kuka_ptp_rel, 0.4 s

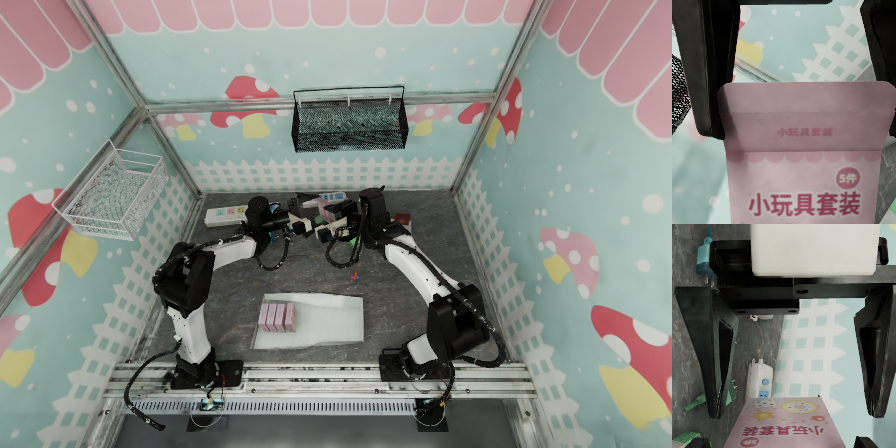R joints 21 83 65 -11 -29 -86, 374 -73 254, 54 73 -42, 50 13 86, 62. L joints -26 114 70 45 50 59, 420 -36 233, 26 -97 1, -48 -13 -87, 92. Camera -152 -93 922, 60 0 -80, -3 -100 -2

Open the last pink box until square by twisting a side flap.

R: GRIP(57.7)
L: PTP_REL {A1 -0.87, A2 0.97, A3 1.55, A4 -0.94, A5 -0.95, A6 0.42}
L: GRIP(92.8)
